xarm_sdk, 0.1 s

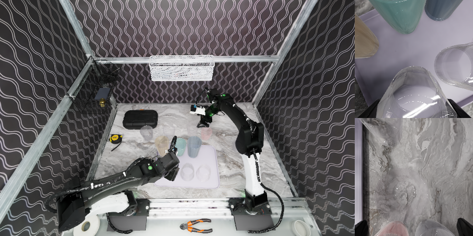R 465 -78 140, 11 53 -84, 99 -12 5, 93. L 170 101 108, 44 -25 -86, -49 -87 1, 71. Camera -123 58 881, 63 0 -77, -1 -100 -1
right.set_servo_cartesian([464.7, -78.1, 140.3, 176.5, -32.2, 85.2])
right.set_gripper_position(843)
left.set_servo_cartesian([170.3, 101.0, 107.6, 179.4, -30.6, -28.8])
left.set_gripper_position(642)

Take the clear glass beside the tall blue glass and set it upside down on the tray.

right.set_servo_cartesian([457.3, -76.9, 134.4, 178.7, -30.6, 85.1])
right.set_gripper_position(850)
left.set_servo_cartesian([169.6, 102.9, 105.6, 180.2, -29.9, -29.5])
left.set_gripper_position(603)
